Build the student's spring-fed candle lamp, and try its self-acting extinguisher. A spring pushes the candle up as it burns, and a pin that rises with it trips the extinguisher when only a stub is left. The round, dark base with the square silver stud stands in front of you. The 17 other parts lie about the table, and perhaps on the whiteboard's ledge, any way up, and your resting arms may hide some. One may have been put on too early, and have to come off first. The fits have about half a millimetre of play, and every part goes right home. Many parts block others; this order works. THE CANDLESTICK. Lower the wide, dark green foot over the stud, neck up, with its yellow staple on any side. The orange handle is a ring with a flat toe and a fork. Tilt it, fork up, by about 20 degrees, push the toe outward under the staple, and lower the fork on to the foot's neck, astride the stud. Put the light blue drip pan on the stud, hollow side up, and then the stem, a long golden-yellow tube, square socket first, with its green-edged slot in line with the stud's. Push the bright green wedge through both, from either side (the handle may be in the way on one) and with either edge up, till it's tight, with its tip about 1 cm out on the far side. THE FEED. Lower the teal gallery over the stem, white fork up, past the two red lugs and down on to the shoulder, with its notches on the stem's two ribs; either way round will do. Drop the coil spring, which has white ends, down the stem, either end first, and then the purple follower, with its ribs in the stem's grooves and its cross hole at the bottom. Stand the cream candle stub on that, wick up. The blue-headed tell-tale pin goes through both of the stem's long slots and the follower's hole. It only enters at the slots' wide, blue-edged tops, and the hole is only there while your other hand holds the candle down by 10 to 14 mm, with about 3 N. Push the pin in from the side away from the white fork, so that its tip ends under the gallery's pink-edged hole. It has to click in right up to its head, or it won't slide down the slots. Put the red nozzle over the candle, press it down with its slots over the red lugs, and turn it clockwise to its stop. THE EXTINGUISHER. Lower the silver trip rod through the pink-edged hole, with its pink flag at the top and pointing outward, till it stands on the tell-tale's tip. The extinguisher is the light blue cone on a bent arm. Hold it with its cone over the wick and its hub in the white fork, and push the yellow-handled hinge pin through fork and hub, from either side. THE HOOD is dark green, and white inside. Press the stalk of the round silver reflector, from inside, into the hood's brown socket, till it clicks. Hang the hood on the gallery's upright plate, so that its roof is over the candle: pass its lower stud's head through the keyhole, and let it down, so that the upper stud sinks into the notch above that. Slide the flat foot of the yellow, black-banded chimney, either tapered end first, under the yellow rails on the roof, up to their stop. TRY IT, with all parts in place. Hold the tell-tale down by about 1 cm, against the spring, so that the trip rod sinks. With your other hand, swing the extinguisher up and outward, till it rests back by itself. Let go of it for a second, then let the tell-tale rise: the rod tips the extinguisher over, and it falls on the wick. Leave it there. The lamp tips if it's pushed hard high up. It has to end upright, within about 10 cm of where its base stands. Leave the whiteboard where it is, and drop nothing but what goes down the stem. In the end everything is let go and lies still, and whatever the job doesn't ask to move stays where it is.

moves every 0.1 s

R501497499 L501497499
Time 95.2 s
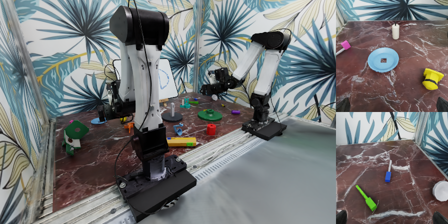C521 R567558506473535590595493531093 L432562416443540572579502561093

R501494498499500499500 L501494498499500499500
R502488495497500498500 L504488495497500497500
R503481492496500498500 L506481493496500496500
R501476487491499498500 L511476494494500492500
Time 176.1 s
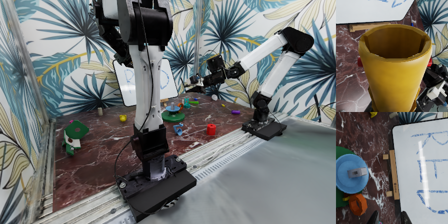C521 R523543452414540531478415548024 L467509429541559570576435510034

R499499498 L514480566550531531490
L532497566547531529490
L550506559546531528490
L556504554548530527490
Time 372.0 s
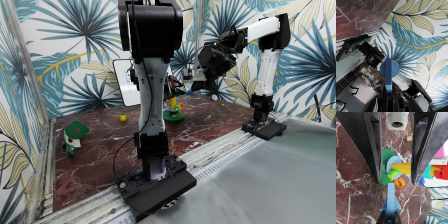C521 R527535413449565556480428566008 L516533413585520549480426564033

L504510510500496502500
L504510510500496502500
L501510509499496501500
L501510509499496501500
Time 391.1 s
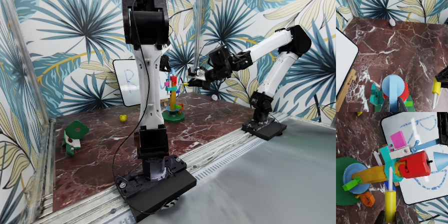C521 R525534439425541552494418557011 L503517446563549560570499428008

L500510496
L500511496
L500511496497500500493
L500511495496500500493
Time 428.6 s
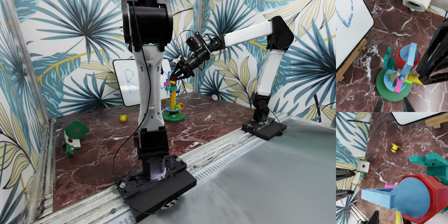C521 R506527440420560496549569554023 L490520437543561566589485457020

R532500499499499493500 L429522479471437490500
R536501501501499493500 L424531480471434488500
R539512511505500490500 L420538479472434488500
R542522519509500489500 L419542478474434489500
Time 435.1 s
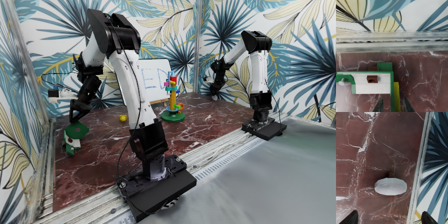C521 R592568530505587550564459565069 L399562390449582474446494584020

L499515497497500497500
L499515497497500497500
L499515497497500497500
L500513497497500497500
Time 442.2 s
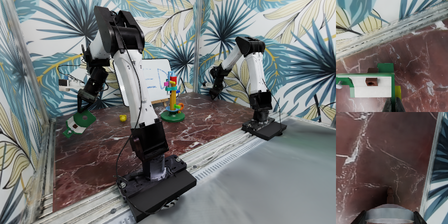C521 R592579536504587550564460566050 L406554401448583480482512598004

L545436553481561501497
L548437548480561504497
L550437545479561506497
L550437544480559510497
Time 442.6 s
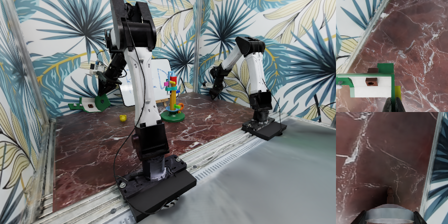C521 R592579536504587550564460566050 L424541418443582499542531586004

L550436545482557513497
L550440547484554516497
L550442548486550518497
L552445548487547520497
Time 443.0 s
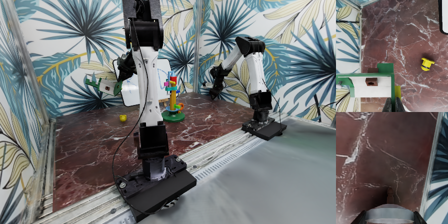C521 R592579536504587550564460566050 L443528434440578519576547545004

L553448549488545521497
L557455547488543522497
L559462545488541523497
L563463539489539524497
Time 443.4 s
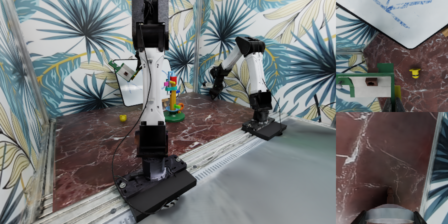C521 R592579536504587550564460566050 L464518448441571538577564501004

L566460536491538524497
L569458531493537525497
L570458527494535525497
R500497500 L572461521495534525497
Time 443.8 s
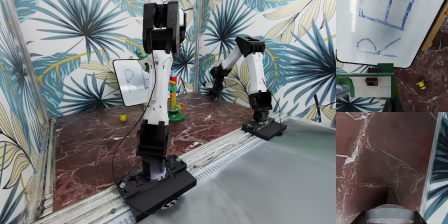C521 R592579536504587550564460566050 L488510458446564555555576466004

R500494500 L574462518496533525497
R499486497499501501490 L572472511494532526497
R498478494498502502490 L571479507492532526497
R490466486496506506490 L564501501486532529497
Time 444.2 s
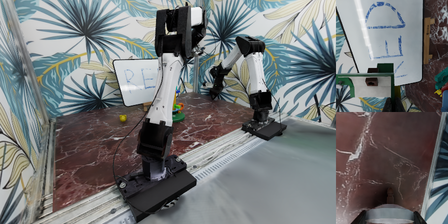C521 R592579534504589545564463567050 L513507460454559567520580443004

R482455479495509510490 L558517497481533531497
R471443468495514516490 L549536491475534533497
R460437458494517520490 L544551488470534535497
R455438447491519522490 L541562483467536536497
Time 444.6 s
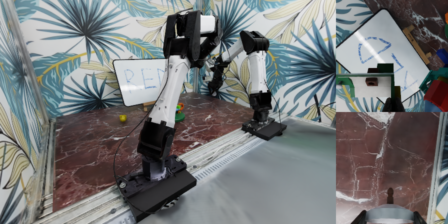C521 R584566526496592539576477561050 L527520456457564564474560424004

R456441440488521523490 L541566479465537535497
R463444435486523522490 L537560476468535531497
R468445431485524521490 L534550477472532526497
R474445427483524519490 L525535481480525518497
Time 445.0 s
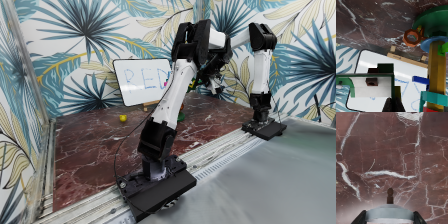C521 R572552510485594530587498549050 L536538449456570556439522424004

R478446425482524518490 L518523486486518512497
R483447423481524517490 L512510492492511507497
R487449422481524515490 L509502497497506503497
R486455426480526515490 L508500498499504501497
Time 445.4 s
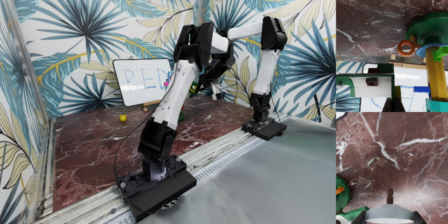C521 R564536486473595516594522525050 L538544446455572553428506431004

R483460431479528516490 L508497499500503500497
R474475437475530515490 L508496499500503499497
R465486442472530514490 L508496499
R462498449472527509490 L507496499
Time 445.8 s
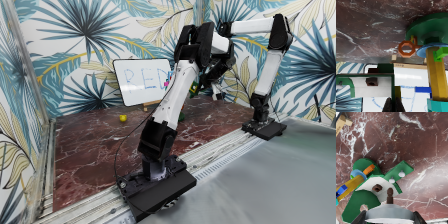C521 R554529467463593501593537494050 L539545446456572553427505432004

R463507454473524505490 L506496500
R472512466479518501490 L503496501
R479515477485513500490 L501496502
R486512491493508501490 L500498501
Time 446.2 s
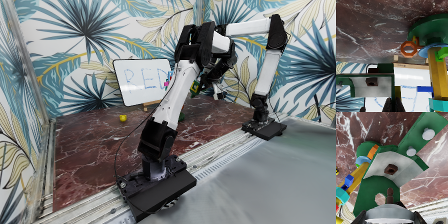C521 R546533457462592487590533472050 L540544446457573554426506433004

R491510499498505502490
R494510502500503502490
R496511502
R497510502501500501490
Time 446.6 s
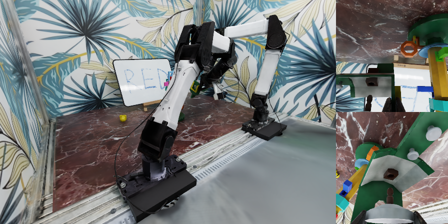C521 R544537457462591486589532468050 L540544446457573554426506433004

R498507501
R499504501
hold
hold
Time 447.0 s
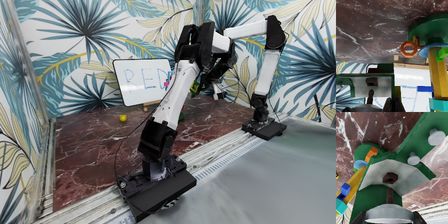C521 R544538457462591486589532468050 L540544446457573554426506433004

hold
hold
hold
R500497500
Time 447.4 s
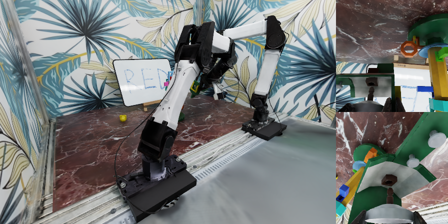C521 R544539457462591486589532468050 L540544446457573554426506433004

R500496500
R501496500
R501497500
hold
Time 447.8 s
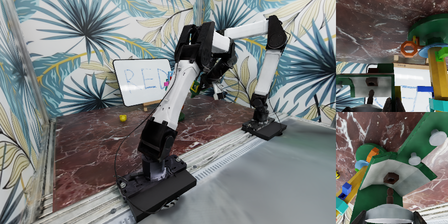C521 R544538457461591487589534468050 L540544446457573554426506433004

hold
hold
hold
R501501501
R501501502
R501501502
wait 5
R500502501
R500502502501500499490
R500503502
R500503502
R500504502
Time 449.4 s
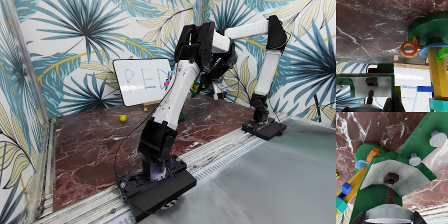C521 R544538457461591487589534469050 L540544446457573554426506433004

R499504502
R499505502
R498505503
R498507503
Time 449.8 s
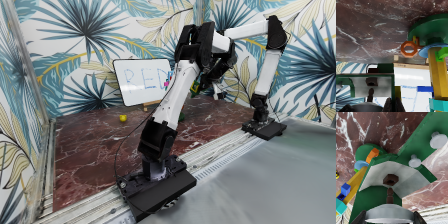C521 R544539457461591487589534470050 L540544446457573554426506433004

R498507503
R498508504
R498508504
R498508505
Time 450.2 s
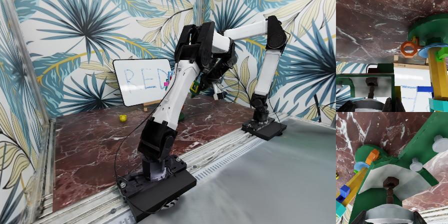C521 R544540458461591487589534470050 L540544446457573554426506433004

R498508505 L500499501
R498508505
R499507504
R499506503
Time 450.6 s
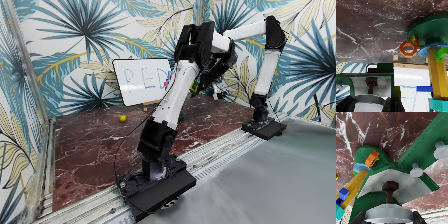C521 R543541458461591487589534470050 L540544446457573553426505433004

R499505503
R499504503
R499504503
R499504503
R499504502
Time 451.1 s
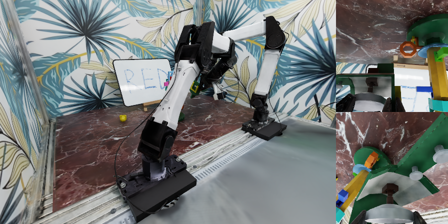C521 R543542459461591487589534470050 L540544446457573553426505433004

R499502502
R499502502
R499502502 L500498501
R499501502 L500498501
R500501502 L500498501
R500501502 L501498501
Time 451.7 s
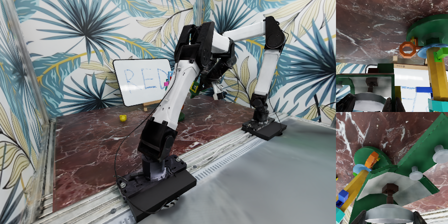C521 R543542459461591487589534470050 L540544446457573553426505433004

L501498501
L501498501
L501498501
L501498501
L501498501
L501498501
R500500501502495497490 L501498502502500500497
R500500501504489495490 L501498502
R500499500505484493490 L501498502
R500499500506481492490 L501497502
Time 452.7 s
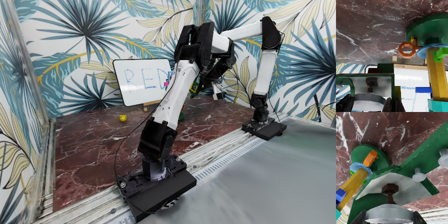C521 R543542459463592484591532475050 L539544446457573552426505432004

R502500501507483493490 L502497501
R502500501507485494490 L502497501
R502499501505490496490 L502498501
R501495498503493498490
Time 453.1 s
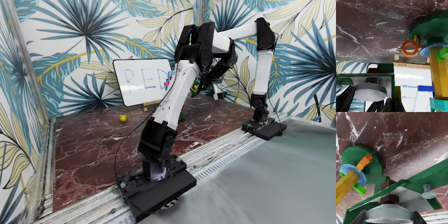C521 R543544461472595485596527490050 L540544446457572554426506433004

R501492495501496499490 L498500499
R501492494501497500490 L497500498
R500491493 L497501498
R500491492 L496501498
